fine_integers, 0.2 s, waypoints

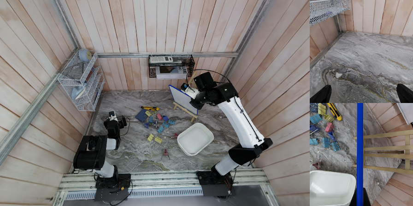R 341 -174 332, 55 6 -83, 67 -62 40, 6. L 386 338 92, 93 21 -30, 22 -97 0, 94. Camera -121 65 884, 63 -2 -78, -3 -100 0
34081,-17390,33185,25391,12477,8043,570,38561,33793,9239,-24133,-2686,-17711,9423

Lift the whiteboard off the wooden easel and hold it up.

34062,-17319,35405,25381,12533,8250,0,38564,33794,9247,-24130,-2686,-17714,9422
